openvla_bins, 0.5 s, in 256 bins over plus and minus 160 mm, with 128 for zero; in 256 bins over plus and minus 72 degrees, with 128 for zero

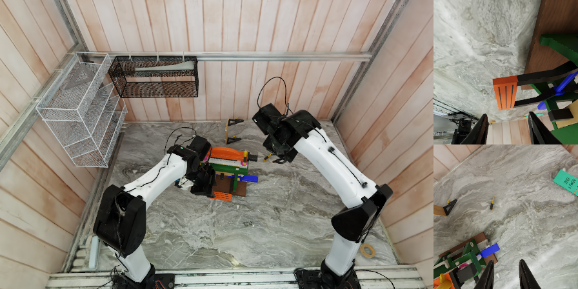R 220 18 787, 25 19 95, 79 52 -31, 28. L -16 168 853, 43 58 70, 16 -81 57, 45. Camera 887, 0 -63 -78

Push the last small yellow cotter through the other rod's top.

133 119 227 119 131 142 90 128 128 128 128 128 128 123
